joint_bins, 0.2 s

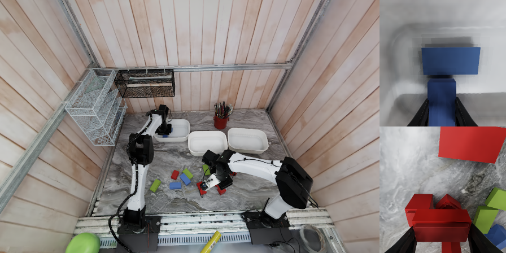R joints 50 93 60 -57 1 -65, 173 -101 60, -1 -1 -100, 90 44 -1, 63. L joints -11 143 127 -63 -2 -8, 524 212 34, 20 -1 -98, -5 -100 0, 31. Camera -121 48 897, 63 0 -78, -3 -100 -2

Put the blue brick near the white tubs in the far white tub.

128 128 128 128 128 128 59 128 128 127 129 128 128 0
